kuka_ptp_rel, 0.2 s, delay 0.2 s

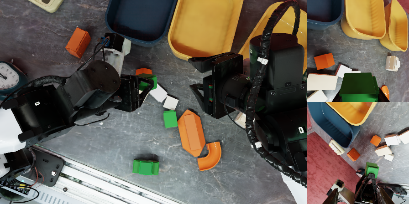R joints 33 92 83 -43 -25 92, 312 -15 218, 23 64 -73, -69 -42 -59, 49. L joints -39 69 40 -13 0 -54, 271 84 138, 58 -47 -67, 4 -80 60, 42. Camera 154 22 743, 14 4 -99, 36 -93 2

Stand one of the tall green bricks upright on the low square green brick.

R: PTP_REL {A1 -0.01, A2 0.62, A3 0.86, A4 -0.60, A5 -0.06, A6 -0.27}
R: GRIP(49.6)
L: PTP_REL {A1 -0.08, A2 0.29, A3 0.02, A4 -0.46, A5 0.03, A6 0.04}
L: GRIP(0.0)
